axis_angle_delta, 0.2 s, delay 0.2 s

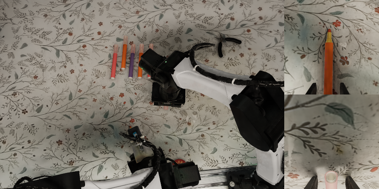R 269 -50 15, -12 2 -99, -17 -99 0, 36. L 115 46 47, 49 17 -85, 32 -95 0, 33. Camera 50 46 849, 30 -2 -96, -9 -100 -1

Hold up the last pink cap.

right position: 0.0 0.0 0.3; gripper: 0.6
left position: 0.7 0.2 -2.3; rotation: -0.22 -0.03 -0.97 0.5; gripper: 3.5
